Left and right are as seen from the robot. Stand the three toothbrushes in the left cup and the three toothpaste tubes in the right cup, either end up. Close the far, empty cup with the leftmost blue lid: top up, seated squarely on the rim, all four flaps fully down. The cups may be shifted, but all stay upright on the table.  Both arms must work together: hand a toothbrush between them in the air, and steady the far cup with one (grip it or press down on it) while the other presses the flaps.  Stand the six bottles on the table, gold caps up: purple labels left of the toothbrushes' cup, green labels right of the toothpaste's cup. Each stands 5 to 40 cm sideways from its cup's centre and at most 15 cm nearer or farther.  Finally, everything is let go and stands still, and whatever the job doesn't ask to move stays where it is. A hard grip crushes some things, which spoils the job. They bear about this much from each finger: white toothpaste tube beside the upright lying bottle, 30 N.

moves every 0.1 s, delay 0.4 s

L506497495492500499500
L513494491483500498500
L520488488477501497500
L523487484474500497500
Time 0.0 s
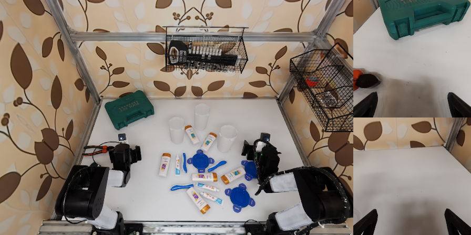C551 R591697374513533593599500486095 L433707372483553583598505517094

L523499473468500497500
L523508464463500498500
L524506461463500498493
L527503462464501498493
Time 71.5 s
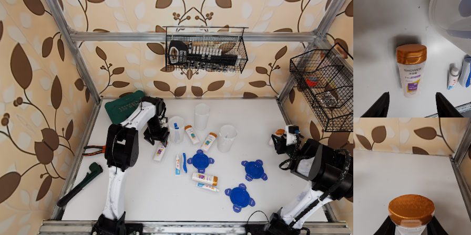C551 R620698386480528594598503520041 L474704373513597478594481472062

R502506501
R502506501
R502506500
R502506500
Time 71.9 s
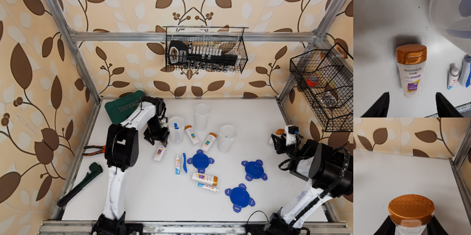C551 R620699387479525594598500522041 L474704373513597478594481472062

R502506500
R502506500
R502506500
R502506500
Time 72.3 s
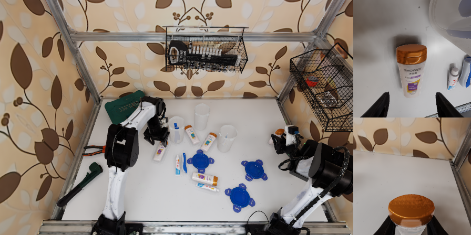C551 R620699387479525595598500522041 L474704373513597478594481472062

R502506500
R502505500498501500514 L502503502505500498500
R502504500498501500508 L504507504510499497500
R501499500499501500514 L505509505514498495500
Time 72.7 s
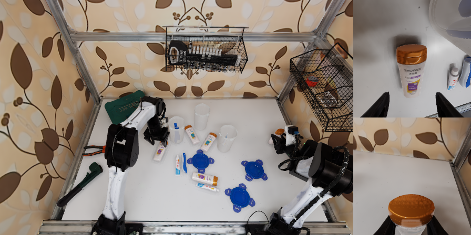C551 R620699387479524595597499522041 L474704373513597478594481472062

R501486501503500498507 L508502511519498494500
R504475492505499497505 L511499517521498493500
R506467481505499496500 L512501519521498493500
R506460473507499496500 L511509520517498494500
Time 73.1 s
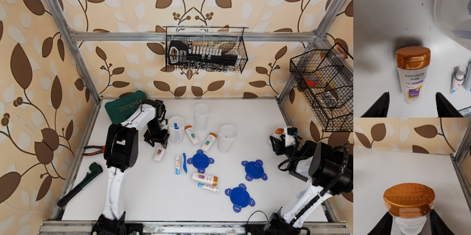C551 R621702386480528594598503521052 L474709372513597479594481472062

R503456472508497495500 L509514519514499495500
R490471476505497496500 L507512515510499496500
R481487477501498497500 L506509510507500497500
R469498478495499496500 L504507506504500498494
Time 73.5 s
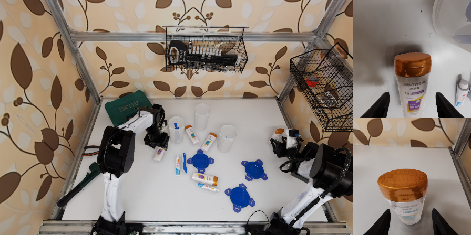C551 R623702382482532593598505518058 L475712373518598493594481471062

R464500480491500494500 L504509505503500499494
R469494486492500492500 L504510504502500499488
R470493487491502493500 L503510501501500499488
R470497485488504494500 L503509500500501499488
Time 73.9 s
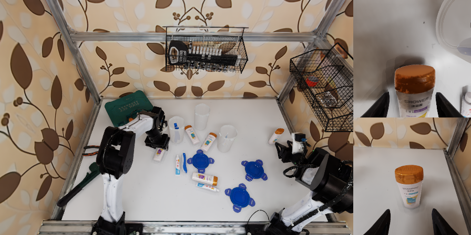C551 R622699373483533593599505516058 L476715375520598499594481471061

R465500483486504496500 L502509498499501500488
R465498482486505497500 L501509494498501500488
R466499481485507498500 L500510492497501501488
R465500480485508499500 L499510490496501501488
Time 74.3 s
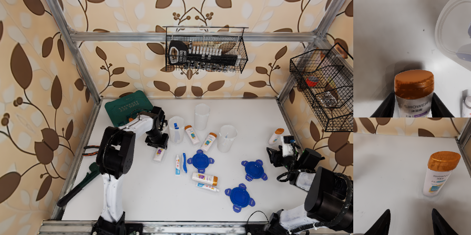C551 R610700368484545588599503516058 L476715377520598502594481470045

R466497481486509498494 L498498497498501500494
R467493484488509497494 L496485506501502500494
R471487489490509497500 L496476512504502499494
R471481493493510497500 L495468517511502498504
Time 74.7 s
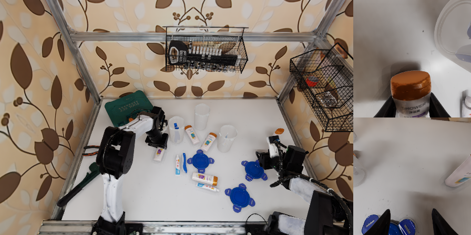C551 R596701362486560579599501517058 L476715377521598502593481470041

R470478495494510498500 L491465518516502497500
R471478495495510498500 L489463516519501497500
R470480496495509500500 L488459516522501496500
R468483495494509502500 L488459518524501496500
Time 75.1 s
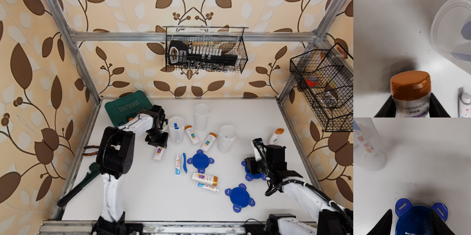C551 R582704355489575565599499517053 L476713378521598502593481469041

R464483495493508503500 L486462517524500496500
R475483499497507504500 L490470516519500497500
R473482499497507505494 L490471517519500497500
R469483497496507506494 L490471518520499496500
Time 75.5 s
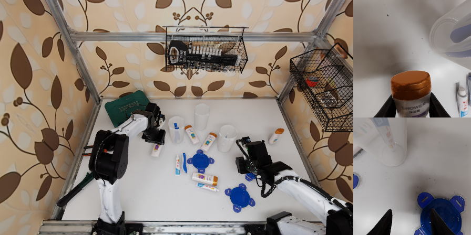C551 R570701351494582557599496515053 L473706379524596514592482466041

R458482497494505506495 L487469516522498496500
R465483499496505506500 L490469515520499496500
R467484498495506506500 L492466519521498496500
R464485496493506507500 L492467520522498495500
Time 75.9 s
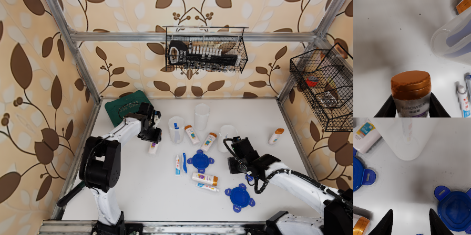C551 R561700348496588548599497513049 L470701381526593527592484465041

R454484495491505508500 L489467519523496495500
R461485496493504508500 L491469517521497496500
R462487495491504508500 L492466520522496496500
R460488494489503508500 L491465523523494496500
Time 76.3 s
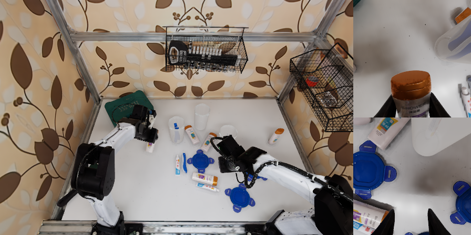C551 R550699346496592539599499511046 L466698382528588539593486466041

R451488494488502509500 L487464523524492496500
R459488494491501509500 L488466521521493496500
R460490496490501509500 L488464523523491497500
R458490499490501510500 L488462524524490497500
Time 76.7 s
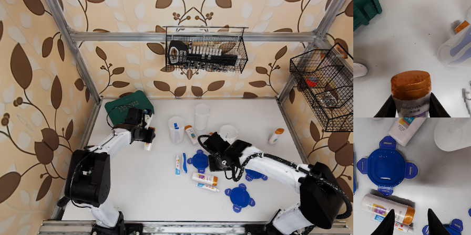C551 R539698345495596529600502509046 L463695384528582550594488467041

R451491503489500510500 L487462524525488497500
R448496503487500511500 L486458527528486497500
R450500503485500512500 L484454531531483497500
R463498501488500510500 L487456527528486497500
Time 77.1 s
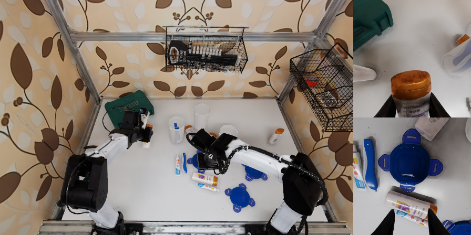C551 R527698344492598517599507508046 L460693386527575561595489471041

R471503499492500508500 L488454528529484498500
R475506499496501506500 L488451529531482498500
R479501501499501506500 L490453530533480499500
R482496502501501506500 L491456530533479500500
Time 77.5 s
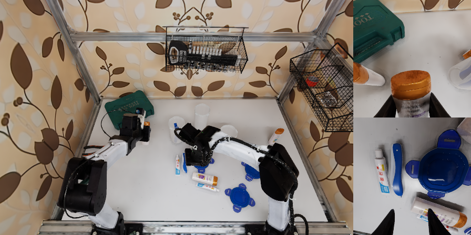C551 R513701347485599504599515507046 L457691390520565574598491481041

R485489503502501507500 L491462529532477501500
R486486504503501507500 L490466527531476501500
R487486504503500506500 L489467524531476501500
R487486504503500506500 L488467522531475502500
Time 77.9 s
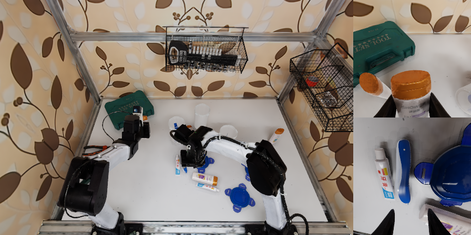C551 R509706346485599497599515506046 L455685396509549587600495493041

R489487504503500506500 L489469520530475503500
R492489503502500504500 L491469519530475503500
R495492502501500503500 L493468519531476503500
R498492501 L493468516531477503500
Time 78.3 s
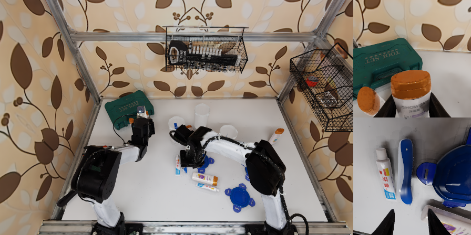C551 R508706346484599497599516505046 L456685402491531595600500509041

R499495500 L496478517528481502500
R501496500 L498489517525485500500
R501496500 L497486511520489499500
R501496500 L496491505515493498500
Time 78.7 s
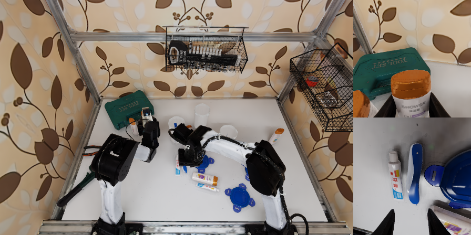C551 R506705347480598498598520505046 L456688409472514595596504527041

R501498500 L496492501512495497500
L499496503511497497500
L499502502508498497500
L499503501506498498500
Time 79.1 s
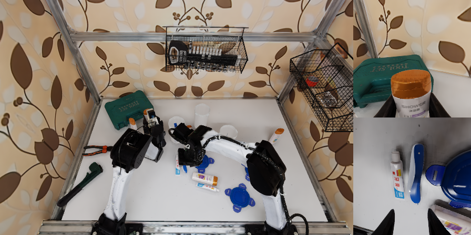C551 R505704347479598499598521506046 L457693414462499592592504538041

L499498500507498498500
L499498501506498498500
L499501500505498498500
L499504499504499499500
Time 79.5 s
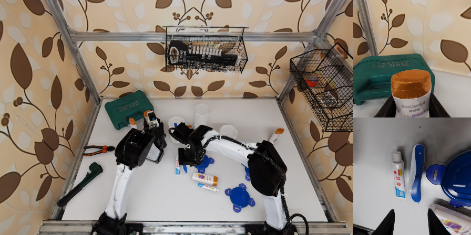C551 R505703347479598499598521506046 L457697415460496592592502540041

L499507499
L499510499
L499510499
L499510499
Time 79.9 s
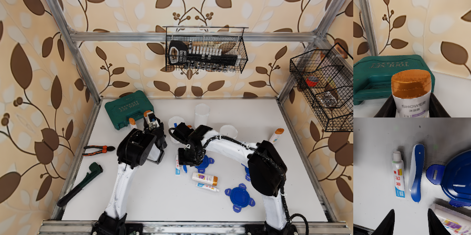C551 R505703347479598499598521506046 L457697415459493591591499541041

L499510499497499501500
L499510499497499501500
L499510499497499501500
L499510499497499501500
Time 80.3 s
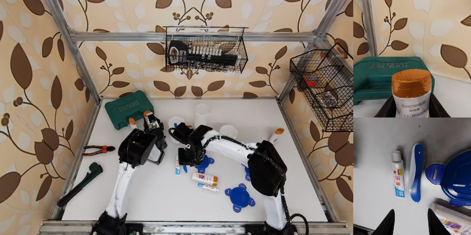C551 R505703347479598499598521506046 L457697415459490591591496541041

L499510499497499501500
L499509499497499501500
L499509499497499501500
L499509499497499502500
L500509500497500502500
L500509500496500502500
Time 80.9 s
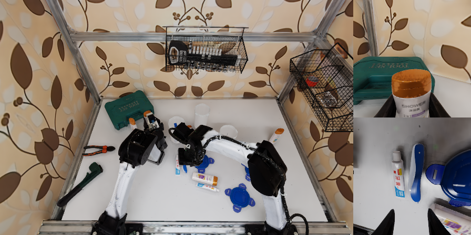C551 R505703347479598499598521506046 L456697415459490590591496541041

L500509500496500501500
L499509500496500501500
L499509500496500502514
L500507500496500502509
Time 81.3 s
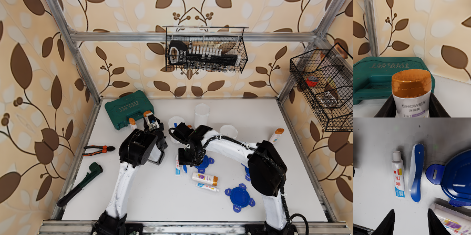C551 R505703347479598499598521506046 L456697415458489590591496542041

R499501501501500500500 L498501499498499501516
R497500502502500501500 L497480498504499498509
R496509503502501502494 L506469489507501497506
R495518502502501502494 L514466480507502498500
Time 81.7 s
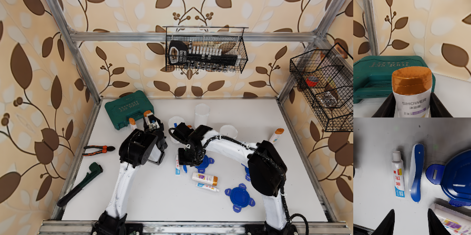C551 R505703347479598499598521506046 L456700415458492591591499542048

R497524500501501501494 L522462478504507502500
R498524499 L526464480501511506500
R497523500 L519463486498514508500
R498524500500500500500 L512462492497516509500
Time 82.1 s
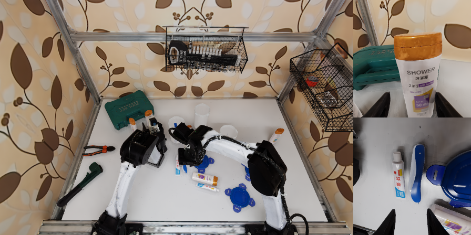C551 R505704347479598499598521506042 L456707413459500591591507541060

R498523499 L511461494496518510500
R499523498 L512460495496520509500
R500523497498500498500 L510459495496521509500
R500522497 L510459495496521509500
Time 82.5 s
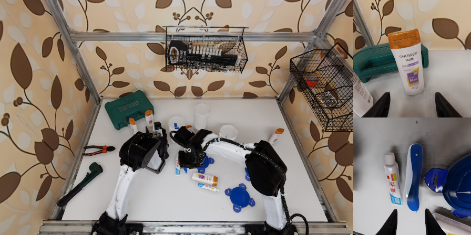C551 R506709347478598500597522505038 L462707405467506594593518531060

R500519497498500498494 L512459494497523509500
R501515497498500498494 L514460493496523509500
R501513497498500498488 L514461491496524509500
R501513497499500498488 L514461491496525509500
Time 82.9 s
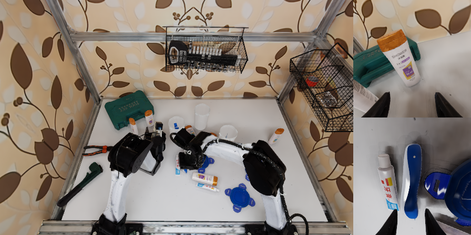C551 R506712347478598500597522505038 L463705400483519597594533510060

R503513495498500497488 L514461489497525508500
R506514492496500496488 L514463488496526508500
R502500496499497498494 L514465487497525508494
R498486500501495500494 L514465487498525507494
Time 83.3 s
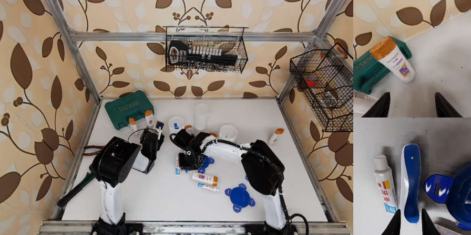C551 R506714347478598500597522505027 L465702396500531595589543486060

R495479502502494501494 L513466491500521505500
R493471505508489504504 L514462492501522504500
R492466506513484508500 L515456493501523504500
R493464506516481510500 L515450492502525504500
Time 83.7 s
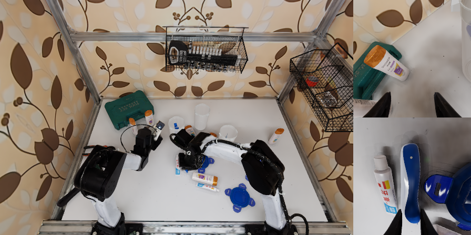C551 R506714347478598500597522506025 L466698391516544588579547462057

R493462508518480512500 L516447491502527504500
R492465510519479513500 L516450488500528504494
R492471511519479513500 L516453486499528503494
R492474511519479514500 L516455483498528502500
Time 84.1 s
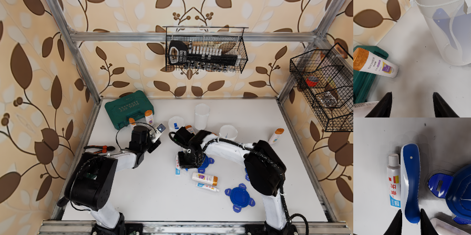C551 R505709348476597501596523515025 L468698386528556578567546442055

R492475512520479515500 L516455481498528501500
R491473513520479515500 L516454479497529500500
R489472513521479516500 L516453478497529499500
R488471512522478517500 L516455478496528497494
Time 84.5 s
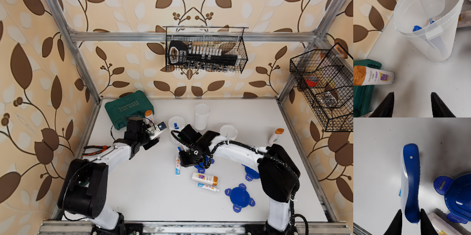C551 R504702348466594510589529536025 L471691382541565563549543424049

R489472510522478517500 L516461477494527496494
R489472510522478517500 L516465475492525494495
R488471510522478517500 L517465474491524493500
R488471510523478518500 L518463473491523490500
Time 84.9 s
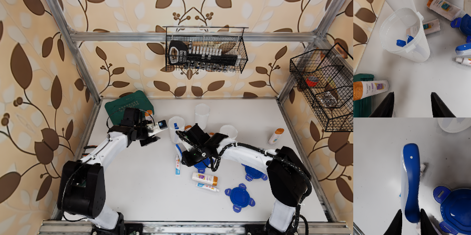C551 R505699350454588515578531555025 L474683377553572545527535410048

R489471509523478518500 L518462472490522487500
R489471508523479518500 L519464471490519484500
R488470507522480517500 L519466472490516483500
R488471506519483515500 L516469478494512484500
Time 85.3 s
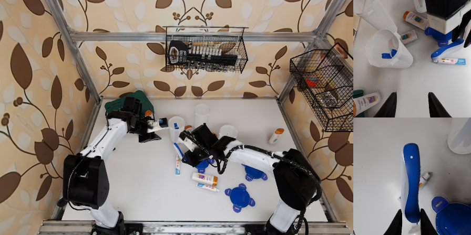C551 R504697352442579517562530572025 L477677371561576521507522403042

R489472505518484514500 L517471482496509484500
R491474504516486513500 L517473486499506484500
R493477503515488512500 L516474490500505484500
R493478502513489511500 L515475493501504485500
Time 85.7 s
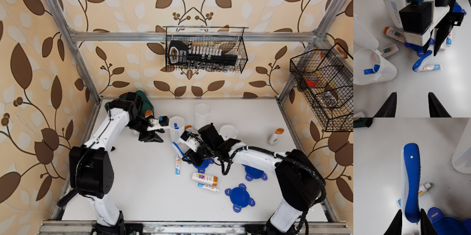C551 R504695354430570517546525585025 L481672364569572499492506401042

R493479502512490510500 L513478495502503486500
R493477503515487512500 L511479498504502488500
R494478503518484513500 L509480499505502490500
R495479503520481515500 L508482500505501491500
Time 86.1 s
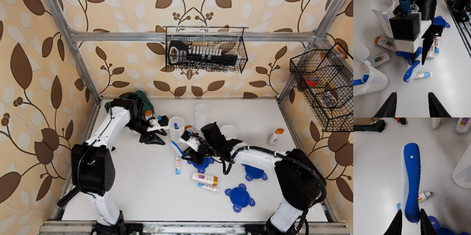C551 R503693355424563516535520591025 L484670360575566490487499401042

R494480503521480515500 L507483500505501492500
R493484501516484513500 L507483501505501493500
R494490498511488509500 L507483501506501493500
R495494497507492506500 L506484501506501494500
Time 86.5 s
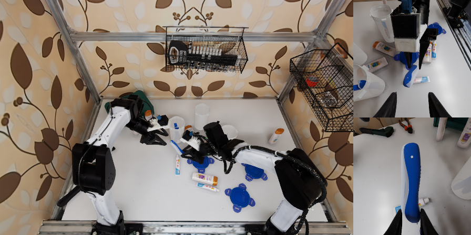C551 R502690356418555514525513596025 L485669359577562487486497401042

R496495497505495504500 L504486501506501495500
R497496499504496504500 L502488500505501497500
R498497499503497503500 L501491500504500498500
R498498499502497503500 L500494500
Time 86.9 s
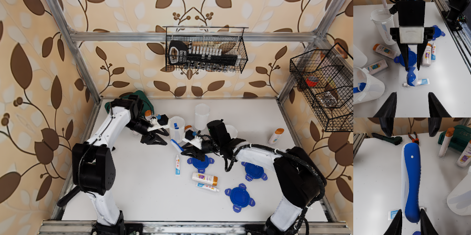C551 R501686357412546510513503599025 L486668358579560487486497401042

L500497501
L499501500
L499502500
L499502500
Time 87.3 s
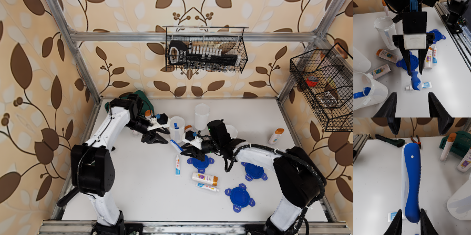C551 R500685357410544508509501600025 L487665359582557489485502401042

L499502500
L499502500
L499502500
L499502500
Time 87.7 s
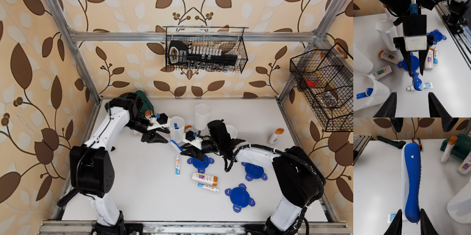C551 R500685356410542507508500600025 L487664359582557490485503401042

L499502500
L499502500
L499502500
L499502500
L499502500
L500502500
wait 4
L507505501501499501500
L515509501503498500500
L522513497503499500494
L525510496504500500494
L516502499504500500488
L507498500504500500488
L501495502504499500488
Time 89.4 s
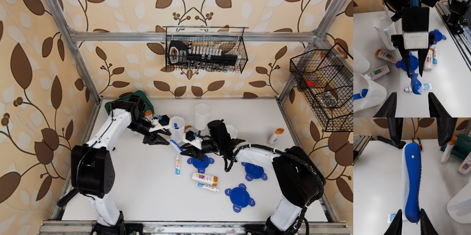C551 R500685356410542507508500600025 L489668357581557488486500401041

L500495501504500500488
L500494501504500500488
L500494501503500499489
L499494501503500499490
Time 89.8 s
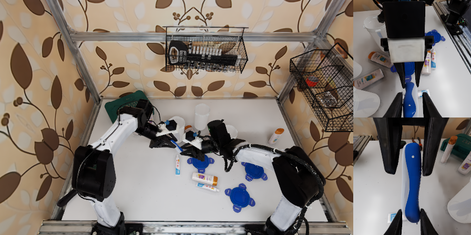C551 R500685356410542507508500600025 L495671355581557487484499401025

L499494500503500500494
R500500501501501500522 L500494499503500500494
R500500501500501500522 L500495500502500500494
R500500500500501499515 L500496500501500499504
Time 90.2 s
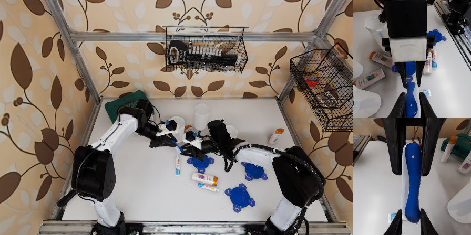C551 R500685356410542507508500600024 L495671355581557487485500401019

hold
L501502501
L501502501
R500499498500499500500 L500502498
